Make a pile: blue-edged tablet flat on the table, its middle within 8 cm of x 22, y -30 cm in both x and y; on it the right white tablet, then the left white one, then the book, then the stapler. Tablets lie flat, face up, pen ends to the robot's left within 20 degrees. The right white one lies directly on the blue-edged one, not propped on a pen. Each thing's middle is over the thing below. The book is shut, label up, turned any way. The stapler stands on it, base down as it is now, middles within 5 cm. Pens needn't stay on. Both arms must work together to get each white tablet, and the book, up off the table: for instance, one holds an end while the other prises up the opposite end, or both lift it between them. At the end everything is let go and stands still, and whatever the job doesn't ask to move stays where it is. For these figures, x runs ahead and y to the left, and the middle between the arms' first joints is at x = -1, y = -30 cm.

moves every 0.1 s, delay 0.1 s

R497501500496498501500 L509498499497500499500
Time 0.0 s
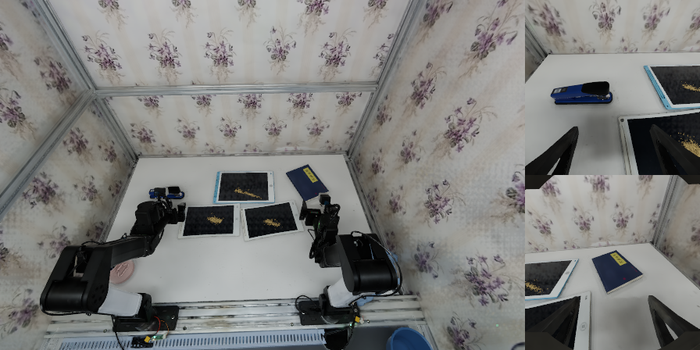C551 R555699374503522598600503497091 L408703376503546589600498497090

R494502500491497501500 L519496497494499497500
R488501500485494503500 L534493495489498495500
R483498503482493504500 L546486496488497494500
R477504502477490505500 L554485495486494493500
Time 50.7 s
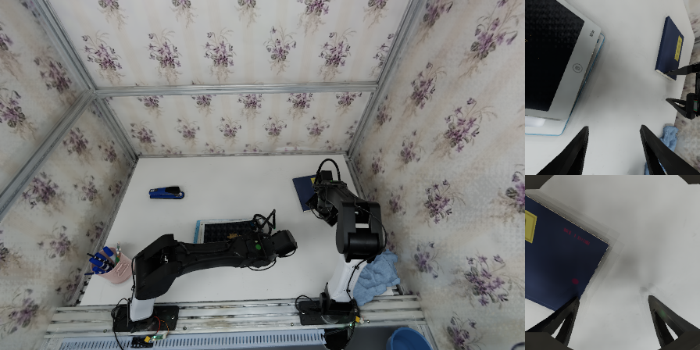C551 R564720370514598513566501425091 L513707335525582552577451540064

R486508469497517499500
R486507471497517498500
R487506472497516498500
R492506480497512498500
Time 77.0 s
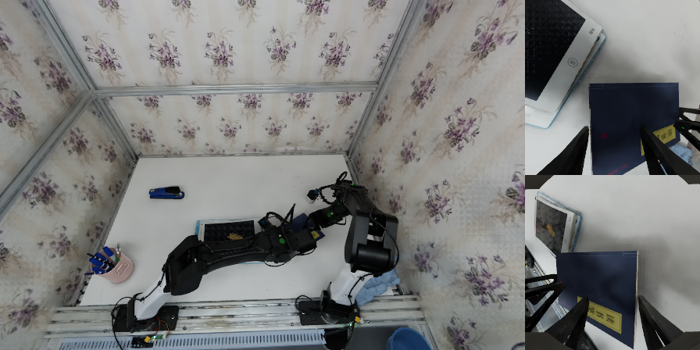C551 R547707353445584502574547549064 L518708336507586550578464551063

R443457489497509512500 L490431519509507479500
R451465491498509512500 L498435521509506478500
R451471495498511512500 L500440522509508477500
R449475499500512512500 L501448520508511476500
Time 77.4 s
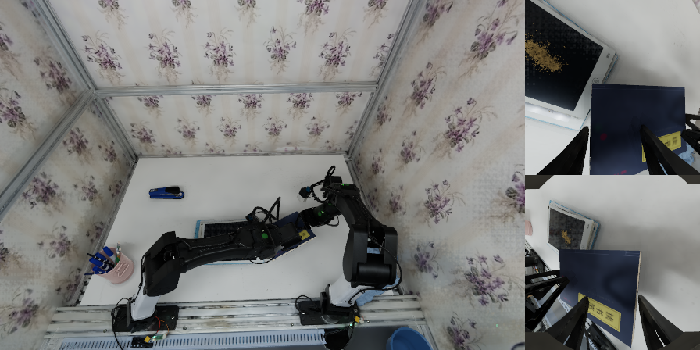C551 R538700350446584503576547545064 L507702337507587549581466549063

R452476500501509512500 L506454516508510477500
R450474503503510511500 L506451517508511476500
R450473507505512511500 L506450518509513475500
R454475507506509511500 L511453515509512476500
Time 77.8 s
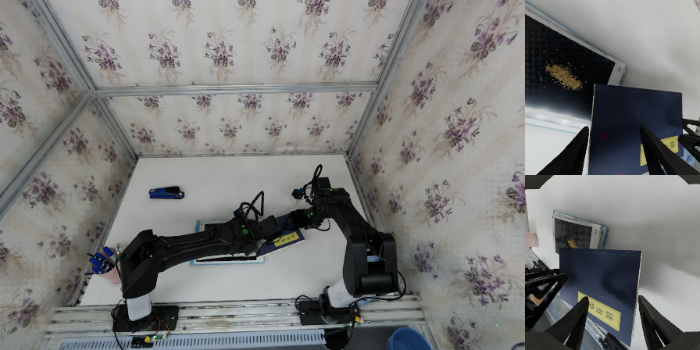C551 R527699347446584505580549533064 L495701339510588547584467544063

R452474508507509511500 L508452517509513476500
R451473512507511510500 L508453518509514475500
R454473512508508510500 L511457515509513476500
R451471513510509511500 L508457515509514477500
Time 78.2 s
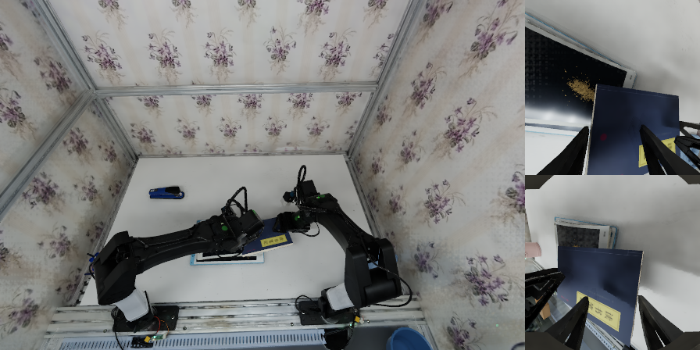C551 R518700345448585507583549525064 L485701340514588545586466539063

R449470516511511511500 L506458516510515477500
R453469516512509511500 L509461513509514478500
R448467518513509512500 L506462513509515478500
R447468521513511513500 L504464515510517479500
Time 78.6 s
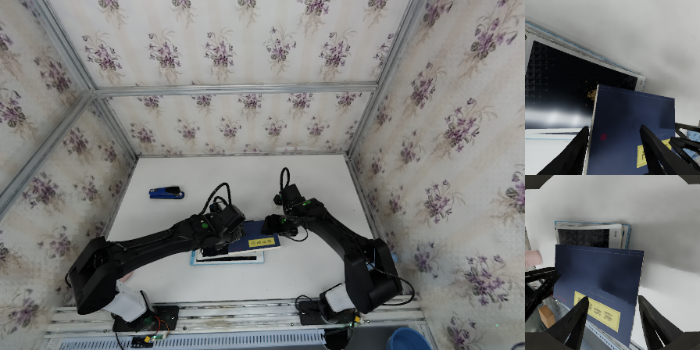C551 R507701343451587510587547517064 L474701342520588542587464534063

R451468520513509513500 L507466512510516480500
R447470521513509513500 L505468511510517481500
R447473523513510513500 L503470512510517481500
R449473523513509513500 L504472510510516482500
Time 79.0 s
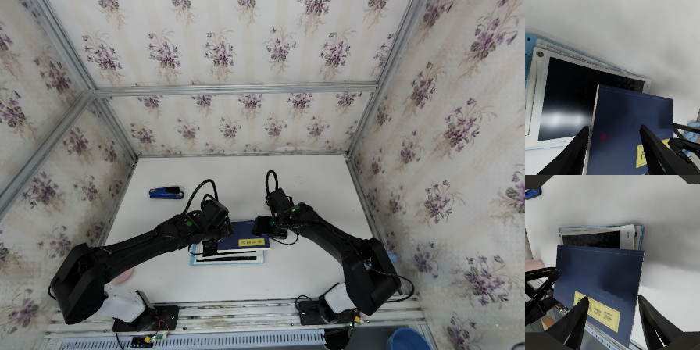C551 R498702341454587515589545510064 L465702343527588539588461528063

R450472525514508514500 L506473511510516482500
R454470528515508514500 L509473511511515483500
R455470527515507514500 L510475510510514485500
R455467527515506515500 L511475509510513485500
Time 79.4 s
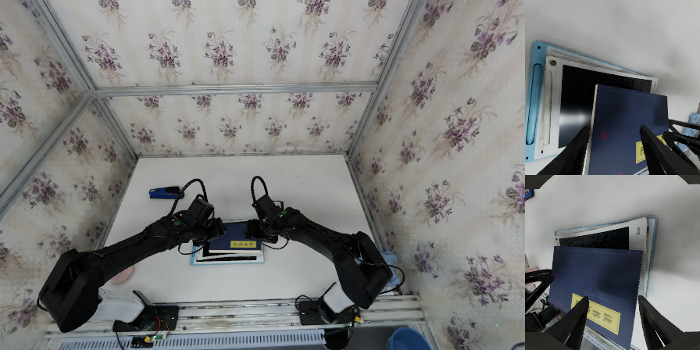C551 R492705341457588518590543505064 L459704344532587536588458523063

R458464527515505516500 L513473510511512486500
R460463528515504517500 L515474510511510486500
R462464528515503517500 L517474510511509486500
R463465527515502516500 L518476510511509486500
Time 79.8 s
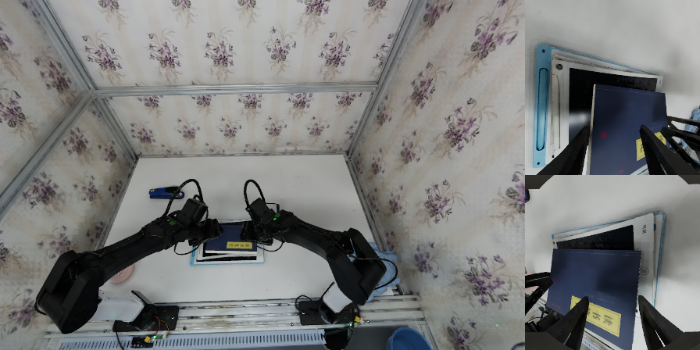C551 R488708341459589521591542500064 L455707344535587534589457518063

R463467525514501516500 L518476510511508486500
R463467523514501516500 L518476510511508487500
R464466523514500516500 L519474511511507487500
R465464523514500516500 L520472511511507487500
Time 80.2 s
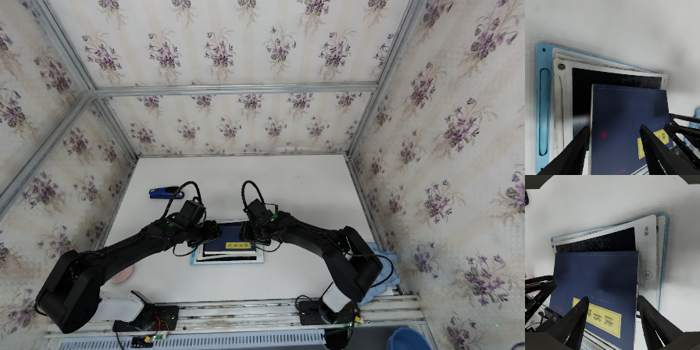C551 R487709342460589522591541498064 L454709344536587533589457516063

R467464522514499516500 L521470511510507486500
R467464521513499516500 L522470511510507486500
R467463521513499516500 L522470511510506486500
R467464520513499516500 L522470511510506487500
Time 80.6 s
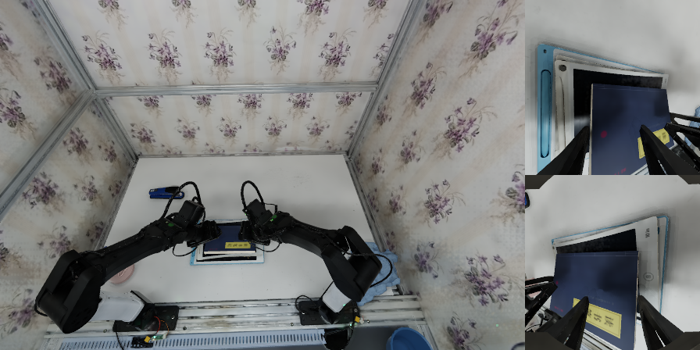C551 R487709342460589523591542498064 L453709344537587533589456516063

R468464520513498516500 L521471510510505487500
R469465520512498516500 L521474508508505488500
R469465519512498516500 L520479507506505489500
R469465519512498516500 L520484506505505490500
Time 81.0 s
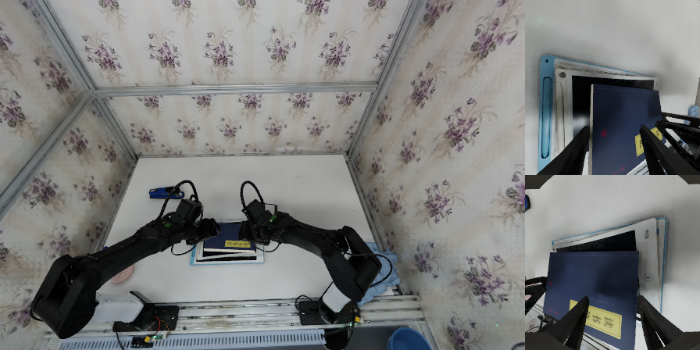C551 R486709342461589525591541498064 L453706345539584537588454514063

R469465519512497516500 L520485505504505490500
R469465519512497516500 L519485505504505490500
R468465519512497516500 L519485504504505491500
R468465518512497516500 L519485504504505491500
